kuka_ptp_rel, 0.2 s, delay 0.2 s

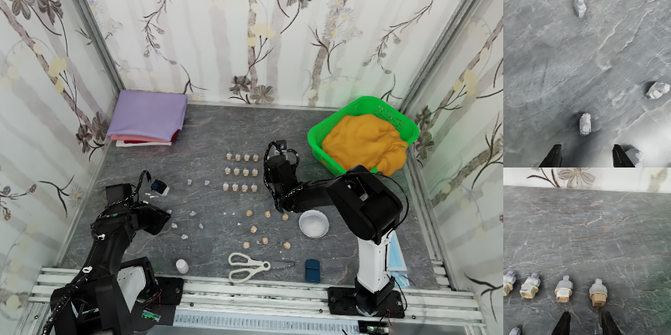R joints 40 114 53 30 30 17, 432 -54 57, 89 8 -45, 9 -100 0, 25. L joints 19 52 19 -28 25 34, 217 303 40, 53 -26 -81, -41 -91 3, 35. Camera -155 18 877, 56 1 -83, 5 -100 2

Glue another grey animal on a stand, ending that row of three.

R: PTP_REL {A1 3.74, A2 -2.87, A3 0.00, A4 -7.80, A5 1.38, A6 4.62}
R: GRIP(32.6)
L: PTP_REL {A1 0.08, A2 -0.23, A3 -0.12, A4 0.20, A5 0.07, A6 0.09}
L: GRIP(34.1)
